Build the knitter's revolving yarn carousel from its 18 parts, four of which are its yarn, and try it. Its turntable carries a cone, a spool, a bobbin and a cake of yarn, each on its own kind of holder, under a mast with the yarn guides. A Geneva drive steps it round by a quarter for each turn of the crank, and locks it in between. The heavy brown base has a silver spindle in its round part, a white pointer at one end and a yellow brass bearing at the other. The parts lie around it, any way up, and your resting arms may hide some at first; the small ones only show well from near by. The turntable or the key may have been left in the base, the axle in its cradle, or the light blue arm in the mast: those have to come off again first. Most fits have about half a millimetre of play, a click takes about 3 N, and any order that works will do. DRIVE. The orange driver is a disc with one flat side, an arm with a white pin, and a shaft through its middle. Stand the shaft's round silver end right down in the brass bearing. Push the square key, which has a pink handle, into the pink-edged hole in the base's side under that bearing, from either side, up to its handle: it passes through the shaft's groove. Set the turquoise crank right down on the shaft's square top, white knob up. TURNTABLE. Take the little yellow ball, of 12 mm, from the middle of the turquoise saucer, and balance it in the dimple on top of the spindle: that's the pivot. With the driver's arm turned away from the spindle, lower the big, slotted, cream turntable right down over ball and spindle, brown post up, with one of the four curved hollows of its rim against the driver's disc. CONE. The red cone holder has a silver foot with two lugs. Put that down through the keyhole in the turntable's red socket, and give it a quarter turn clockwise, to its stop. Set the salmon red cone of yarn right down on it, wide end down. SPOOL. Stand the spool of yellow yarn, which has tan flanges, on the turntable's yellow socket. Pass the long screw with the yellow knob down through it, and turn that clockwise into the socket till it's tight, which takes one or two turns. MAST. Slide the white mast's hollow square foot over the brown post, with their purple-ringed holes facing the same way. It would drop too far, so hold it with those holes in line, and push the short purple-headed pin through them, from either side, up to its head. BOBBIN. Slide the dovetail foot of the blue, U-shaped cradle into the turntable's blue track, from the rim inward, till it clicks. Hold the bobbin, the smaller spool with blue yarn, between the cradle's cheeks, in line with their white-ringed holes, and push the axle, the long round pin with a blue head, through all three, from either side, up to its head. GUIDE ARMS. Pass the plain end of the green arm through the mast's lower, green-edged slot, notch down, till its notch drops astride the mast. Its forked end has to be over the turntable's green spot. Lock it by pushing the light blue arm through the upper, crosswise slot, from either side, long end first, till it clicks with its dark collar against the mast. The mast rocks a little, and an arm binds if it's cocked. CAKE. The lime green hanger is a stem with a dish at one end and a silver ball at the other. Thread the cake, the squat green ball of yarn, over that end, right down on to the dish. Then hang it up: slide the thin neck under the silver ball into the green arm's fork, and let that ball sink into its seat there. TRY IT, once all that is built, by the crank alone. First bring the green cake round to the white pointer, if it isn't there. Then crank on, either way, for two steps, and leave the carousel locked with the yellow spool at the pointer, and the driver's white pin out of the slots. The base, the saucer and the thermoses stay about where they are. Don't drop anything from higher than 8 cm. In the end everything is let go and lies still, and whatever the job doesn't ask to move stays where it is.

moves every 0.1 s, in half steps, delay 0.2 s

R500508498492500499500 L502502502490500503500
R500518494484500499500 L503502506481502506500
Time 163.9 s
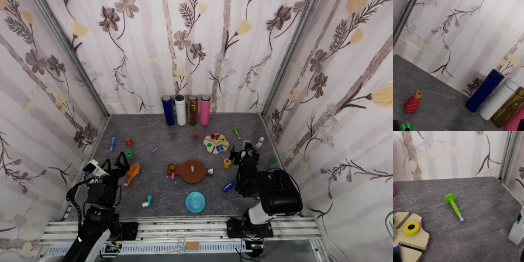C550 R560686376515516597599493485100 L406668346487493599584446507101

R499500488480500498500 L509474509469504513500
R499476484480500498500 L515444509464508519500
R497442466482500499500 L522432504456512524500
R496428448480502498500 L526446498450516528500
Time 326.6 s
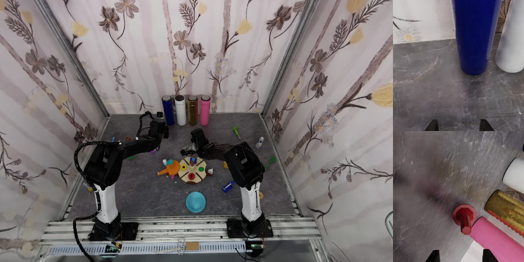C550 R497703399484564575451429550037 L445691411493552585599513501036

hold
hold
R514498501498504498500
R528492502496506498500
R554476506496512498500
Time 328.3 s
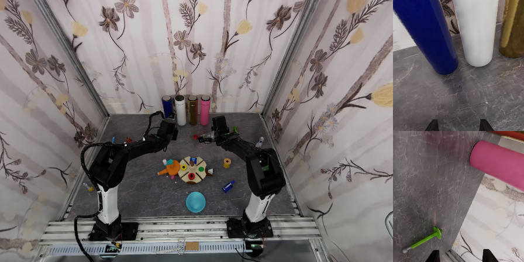C550 R528684403502563577464428560037 L460689407499554584596523487036

R583508491502520500500 L575518464498522526500
R579522487500520500500 L573520464500520524500
R580532483498520500500 L571526464500520524500
R578532482500520500500 L567532463500520522500
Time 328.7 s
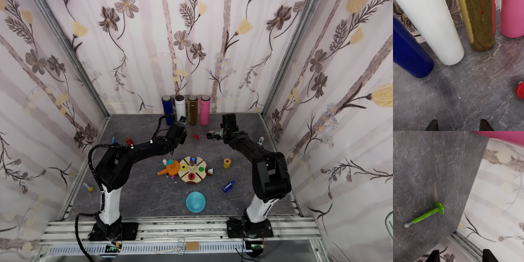C550 R542680403509562578471427562037 L472690402504554584591532475036

R572530480502518500500 L561532467500518520500
R551522486502514500500 L544524476501514516500
R541520487502512500500 L535518485503510512500
R535516489502510500500 L529514494503508510500
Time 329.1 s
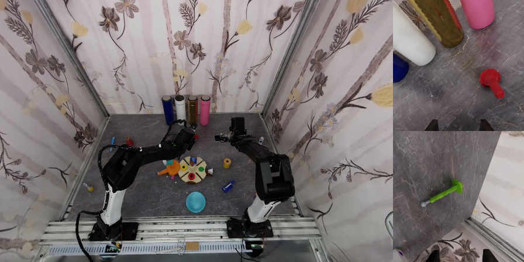C550 R554684400517563575477428566037 L483695396509556583584540464036

R535522485502510500500 L528516496503506508500
R533522485500510500500 L524516498503506508500
R527520486500508500500 L522512496503506506500
R521516490502508500500 L522506496504506504500
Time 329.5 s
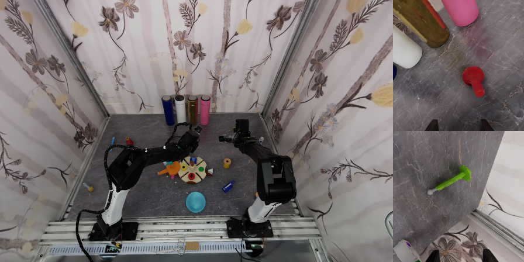C550 R560686398521563574480428567037 L487699395510557582581543460036

R519516490502508500500 L520502498504504502500
R519516490502506500500 L520502498504504502500
R521516490500508500500 L518504498504504504500
R521516490500508500500 L518506496504504504500
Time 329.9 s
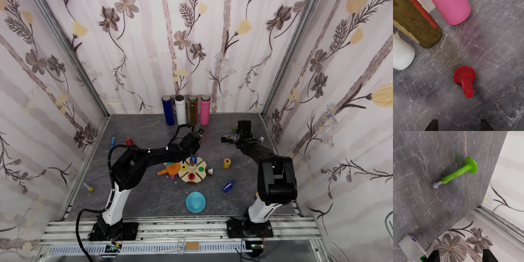C550 R563687397523563574482428567037 L489701395511557582579545458036

R513514491 L514504497
R507514493 L510500499
R504512494 L506496500
R504512494 L504494500
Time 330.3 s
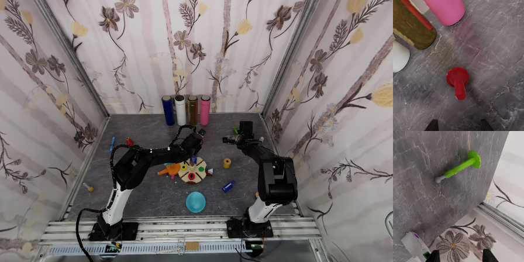C550 R565688397524564573483428568037 L491702394511557581578546457036

R504512494 L504494498
R504512494 L504494498
R504510494 L504496498
R504504498 L504498498
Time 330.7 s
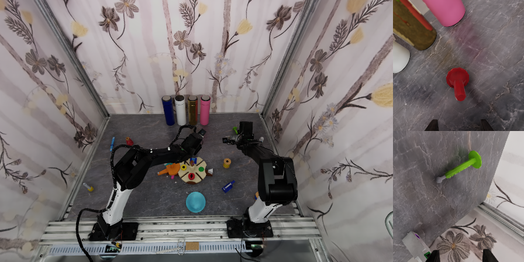C550 R565688396524564573483428568037 L491702395511557582578546457036

hold
hold
hold
hold
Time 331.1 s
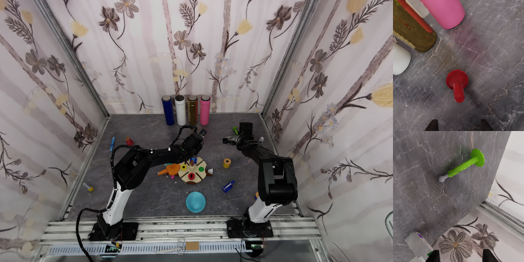C550 R566689396526563573484428568037 L492702394511556582577547458036

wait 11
R482502504500496500500 L485498507498496500500
R465500509500492500500 L473496516500494502500
R439500515500486502500 L452490526498490502500
R416500521500480502500 L431484536498486502500
R414500523500480502500 L422480540498482502500
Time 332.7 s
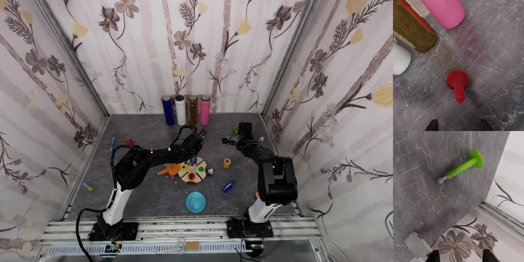C550 R564689396525563574483428567037 L492702395511556582578547458036

R412498525500480502500 L419472537498482500500
R412498523500480504500 L421464532500484500500
R410498521500480504500 L425454530502484498500
R406502516500480504500 L419446529502484498500
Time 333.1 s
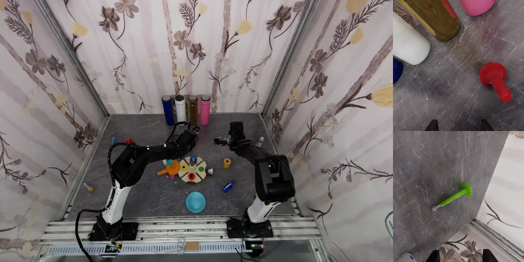C550 R551688398516563576476428565037 L481703401503557582580548464036

R405504512498480504500 L415438527504482498500
R407504510498480504500 L418436525504484496500
R405502508498480504500 L416438521504484496500
R403502504500480502500 L412442519504482498500
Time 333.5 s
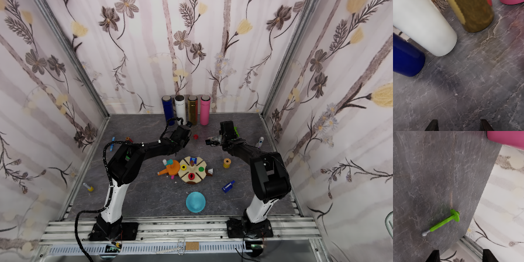C550 R537688399507562578470427561037 L470701406496557582583548471036

R405504502498480502500 L414446515502484498500
R404504500498480504500 L413448513502484498500
R406502500500480504500 L411448509502482498500
R406500498500480504500 L413450507502484498500
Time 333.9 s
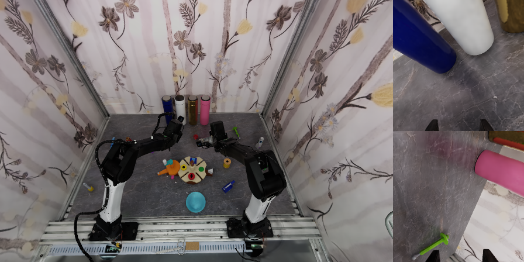C550 R522688399498562578464427558037 L459696411489556582585548479036

R404512496502480504500 L438456501502488498500
R406520498502480504500 L462462495502494498500
R412524499502482504500 L483470489
R435514505504488504500 L491470487
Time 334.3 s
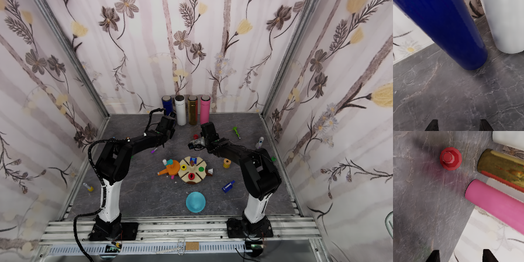C550 R509689397490562578459426553037 L448693414483556581587548486036

R455516512503492506500 L491470487
R468518519503496506500 L491468489
R472528520502496504500 L493470491
R472530518 L496480496
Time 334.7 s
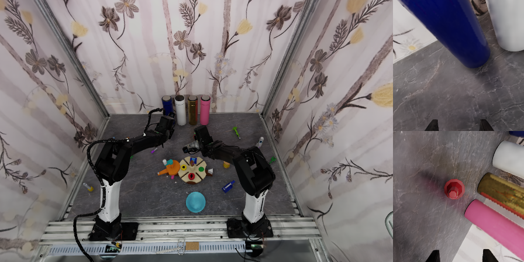C550 R502693396485563577455427551037 L448693413482556581587548486036

R473522516502496504500 L496496498
R473514514504496504500 L496510498
R473512514504496504500 L496512500
R473514512502496504500 L498508502
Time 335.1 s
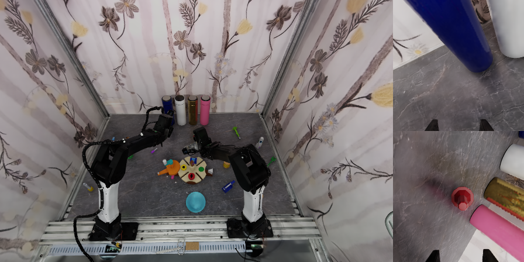C550 R501698397486564576455428552037 L447688413483555582587547487036

R475518512502494504500 L500506502
R475516510 L502504502
R477510510 L502504502
R479506508 L502504502
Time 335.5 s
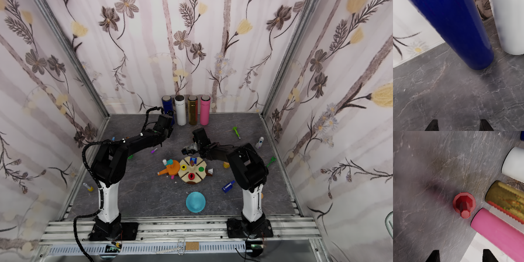C550 R500701397485563576455427552037 L447689412482555581587547487036

R481506506 L502504502
R482506504 L502504502
R482508504 L502504502
R484506503 L502504502
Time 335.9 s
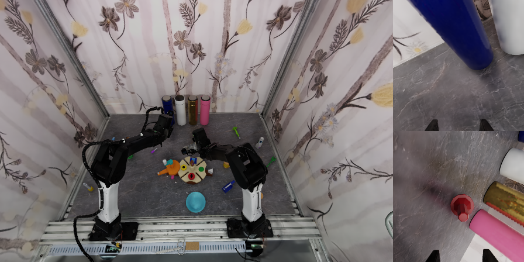C550 R499701398484562577456426551037 L447689412483555581587547486036

R488500503
R492494505 L502504502
R496492506 L502504502
R500496504
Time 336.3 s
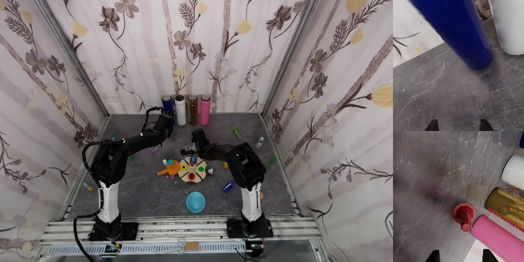C550 R498702398483563576455426551037 L447689412483555581587547486036

hold
R502504498
R502504498
R502504498
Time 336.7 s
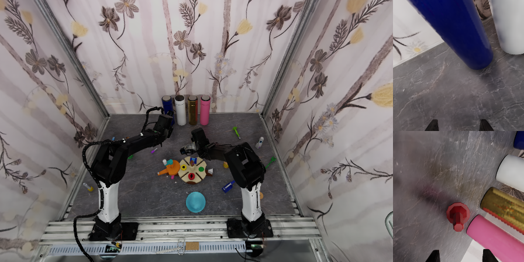C550 R497701399482562577456425550037 L447689412483556581587547486036

R502504498 L500496502
R502504498 L500494502
R502502498 L502494502
R502502498 L502494502
R502502498 L500496500
R502502498
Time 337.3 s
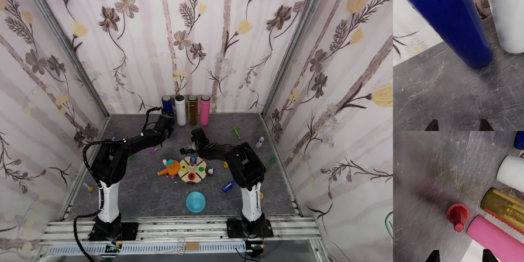C550 R497701399482562576455426550037 L447690413483556581587547486036

R502502498
hold
R502502498
R502502498
R502502498
R512488499496502498500
R522474500494504498500
R546456506496510498500 L510500497502500496500
R563434515502514500500 L522500496503502492500
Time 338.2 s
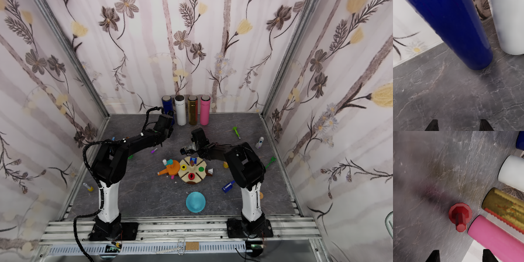C550 R497702398483563575455427551037 L447689413483556581587547486036

R578414523508518505500 L533502495505504490500
R584418523510520505500 L547508488505506486500
R587432519510520505500 L566514477505508484500
R589450515508520505500 L577520472503510482500
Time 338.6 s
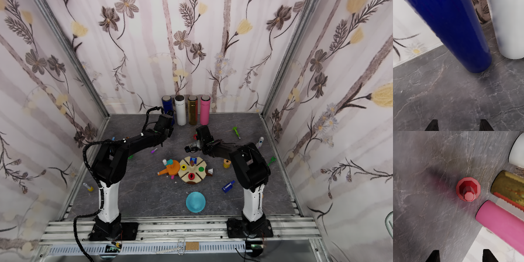C550 R507698400489566575457429556037 L448689413484554582589545488036

R564464507506514502500 L558516479503508486500
R568474498504516502500 L556516479503508484500
R575480492504516502500 L558522473501508484500
R589480491504520502500 L567526467501510484500
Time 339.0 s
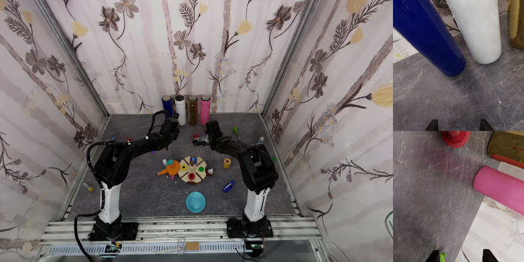C550 R519693404496563577464427558037 L459690410492553584591538484036

R573476496506518502500 L554522472501508486500
R571472496506518502500 L559522469501510486500
R575472490506518502500 L559524467499510486500
R588474485506520502500 L565528461499510484500
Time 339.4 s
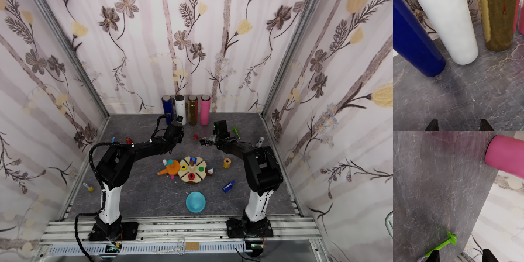C550 R531693403503564577469428562037 L467692406500552585593532481036

R575474488506518502500 L551524470499508488500
R571476486506518502500 L555528466497510488500
R572478482506518502500 L555534462497510490500
R580478479506520502500 L558540459495512490500
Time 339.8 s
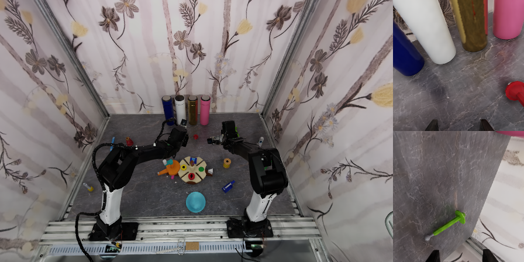C550 R543692402510564576475427564037 L475694401507551586594525477036

R572476482506518502500 L545540464495510492500
R560476483506516502500 L540538473497508494500
R548480482506514500500 L534532483496506496500
R544482480506512500500 L529532488496506496500
